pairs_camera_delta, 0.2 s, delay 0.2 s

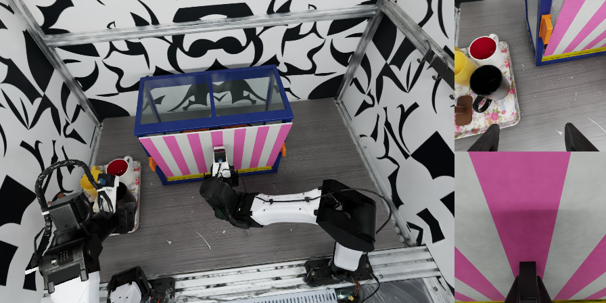R -26 27 802, -10 -71 70, 99 -10 4, 14. L -286 149 689, 6 -21 98, 100 4 -5, 60. Camera 889, -3 -56 -83

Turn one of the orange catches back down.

R: position x=+0 y=+0 z=+19 rotation rx=-2.8 ry=+0.1 rz=-0.7 grip=-14 | L: position x=+0 y=+0 z=+0 rotation rx=+0.1 ry=+0.1 rz=+0.0 grip=+1
